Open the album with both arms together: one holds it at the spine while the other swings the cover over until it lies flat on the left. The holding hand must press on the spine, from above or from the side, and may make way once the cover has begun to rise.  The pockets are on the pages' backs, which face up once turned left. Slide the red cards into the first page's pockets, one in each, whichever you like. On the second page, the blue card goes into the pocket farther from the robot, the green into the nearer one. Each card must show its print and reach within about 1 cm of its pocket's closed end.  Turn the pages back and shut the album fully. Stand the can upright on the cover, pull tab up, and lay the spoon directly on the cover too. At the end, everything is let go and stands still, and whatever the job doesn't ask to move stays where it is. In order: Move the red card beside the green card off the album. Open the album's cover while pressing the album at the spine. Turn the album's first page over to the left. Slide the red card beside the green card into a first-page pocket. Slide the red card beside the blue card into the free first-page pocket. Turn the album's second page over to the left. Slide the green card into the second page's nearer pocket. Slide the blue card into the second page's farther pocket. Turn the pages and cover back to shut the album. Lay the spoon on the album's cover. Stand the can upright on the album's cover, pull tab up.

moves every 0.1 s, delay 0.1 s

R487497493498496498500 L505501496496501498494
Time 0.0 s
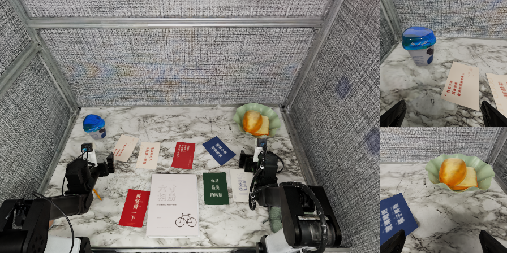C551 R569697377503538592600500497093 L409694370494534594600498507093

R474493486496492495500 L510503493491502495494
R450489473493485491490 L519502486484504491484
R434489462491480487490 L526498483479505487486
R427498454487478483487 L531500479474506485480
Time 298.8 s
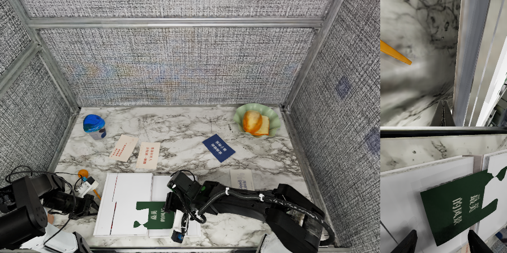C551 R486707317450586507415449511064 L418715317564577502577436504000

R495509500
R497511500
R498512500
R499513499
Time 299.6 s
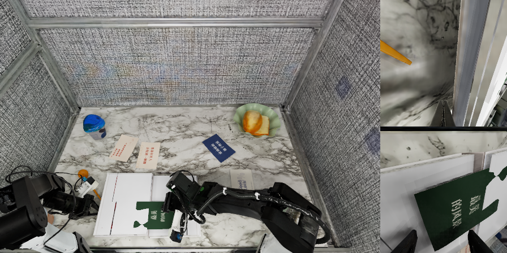C551 R484708318448585507415448510064 L418715317564577502577436504000

R501509499
R501508499
R501508499
R501509499
R500507499
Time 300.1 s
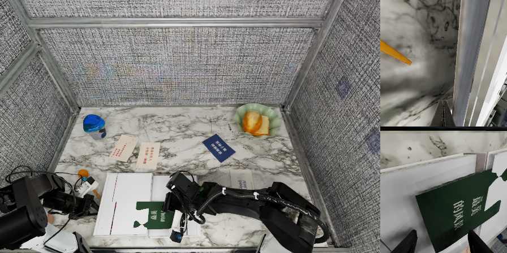C551 R485709318449586507415449511064 L418715317564577502577436504000

R500504499
hold
hold
hold
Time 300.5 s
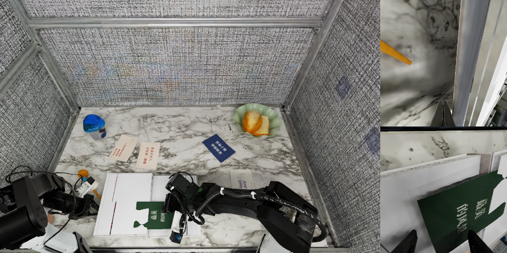C551 R485710318450586507414450511064 L418715317564577502577436504000

hold
R499499500
R497497500
R495496500
R494494500
R493494500
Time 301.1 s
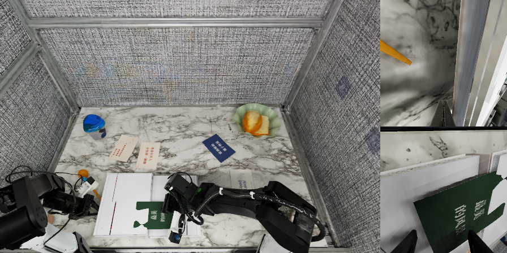C551 R484710317451587507414450511064 L418715317564577502577436504000

R492494500
R490494501
R488493501
R487493502
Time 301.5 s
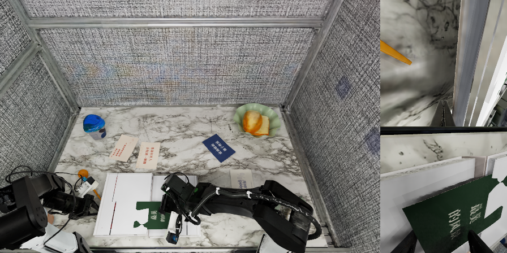C551 R481710317451587507414451511064 L418715317564577502577436504000

R485492502
R485493501
R484493501
R489493501
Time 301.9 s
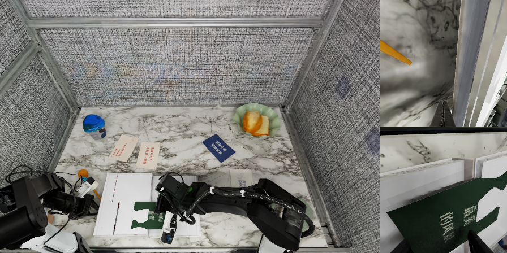C551 R477710317451587507414451511064 L418715317564577502577436504000

R490493502
R491493502
R488493502
R491493501
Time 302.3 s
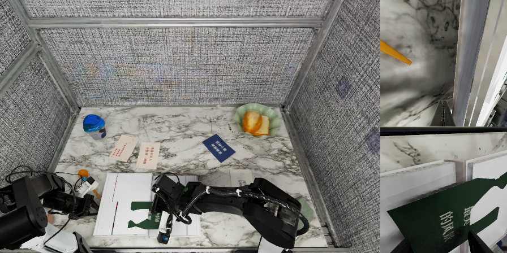C551 R474710317452587507414451511064 L418715317564577502577436504000

R491493501
R491493501
R489492502
R491493502
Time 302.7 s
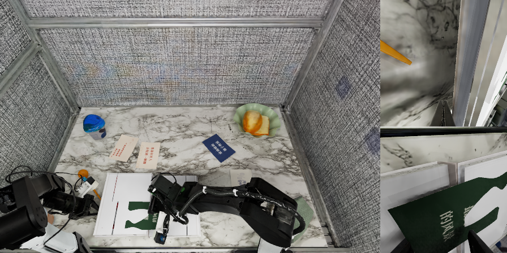C551 R472709317452587507413451511064 L418715317564577502577436504000

R495494502
R497494501
R497494501
R497494501
R497494502
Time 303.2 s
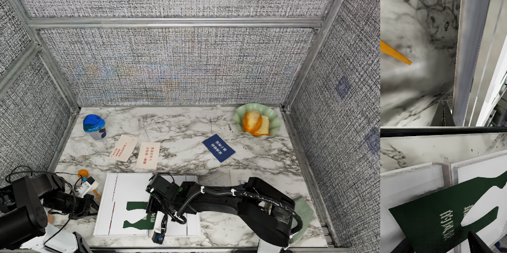C551 R471709317452587507414451512064 L418715317564577502577436504000

R498495502
R499497501
hold
hold
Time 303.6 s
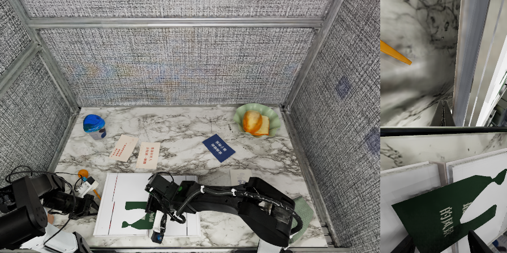C551 R470708317451587507414451512064 L418715317564577502577436504000

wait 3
R495498499
R491497497
R487497497
R486499497
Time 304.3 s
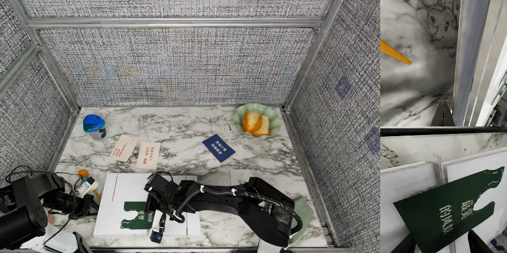C551 R469707317450586507414450511064 L418715317564577502577436504000

R487502498
R487503499499501497500
R487504499499501493500
R488504498498501489500
